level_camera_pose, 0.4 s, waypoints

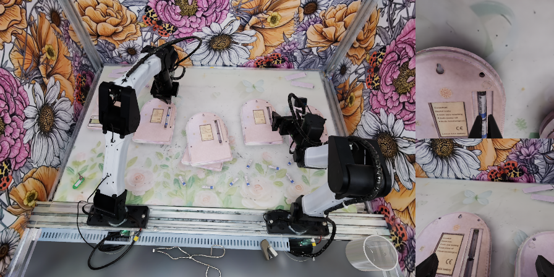R 299 727 543, -15 30 94, 99 5 14, 93. L -166 758 629, 1 100 4, 99 -1 -12, 7. Camera 842, 0 86 51, 100 0 0
R575682386485530594599505514093 L458690407501600504599499488007

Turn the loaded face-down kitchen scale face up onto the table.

L456683400490598518592516465043
